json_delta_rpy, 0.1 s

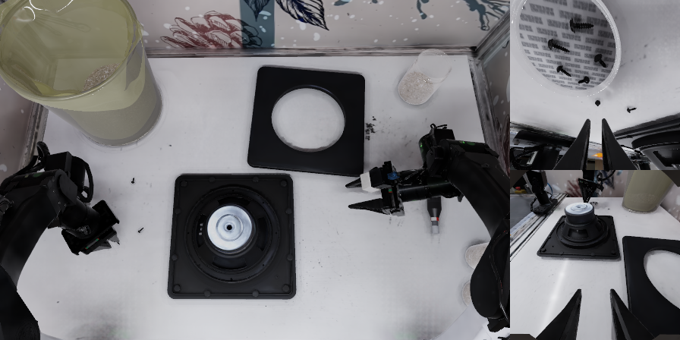R 335 -193 98, -6 88 -48, 100 6 -1, 41. L 249 326 40, -21 -17 -96, 66 -75 -2, 17. Camera 147 2 848, 31 1 -95, 0 -100 -1

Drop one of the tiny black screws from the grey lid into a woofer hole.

{"left": {"position": {"x": 2.0, "y": 0.6, "z": -2.7}, "rotation": {"roll": -0.1, "pitch": 0.0, "yaw": 0.5}, "grip": 0.17}}
